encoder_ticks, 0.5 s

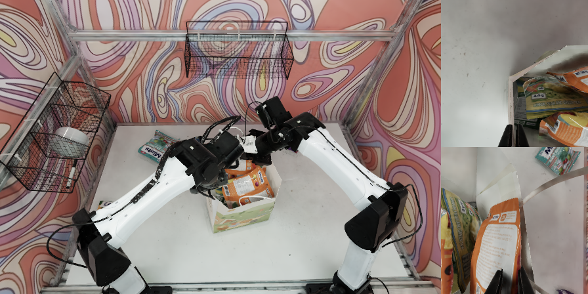R joints 33 105 109 -63 -18 -59, 352 -19 261, 25 53 -81, 95 3 31, 11. L joints -48 93 98 -79 -21 -60, 268 93 251, 43 4 -90, 24 -97 7, 4. Camera -124 60 880, 64 -1 -77, -2 -100 0
2424,3243,3290,1332,1844,1373,11,1505,3102,3162,1149,1814,1367,4

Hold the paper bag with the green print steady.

2425,3236,3254,1361,1845,1368,9,1505,3102,3162,1148,1814,1365,2
